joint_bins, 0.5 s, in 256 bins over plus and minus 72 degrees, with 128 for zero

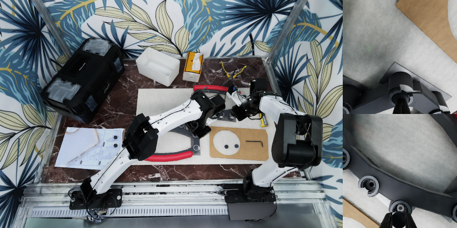R joints -7 93 56 -33 -16 -36, 348 -301 64, 33 23 -91, 53 -85 -2, 16. L joints -60 145 135 -80 -1 -2, 253 -112 51, -1 1 -100, -84 -55 1, 0. Camera -114 6 887, 49 -1 -87, -4 -100 -1

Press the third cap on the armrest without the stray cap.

128 129 127 130 128 128 4 129 133 124 128 128 128 0
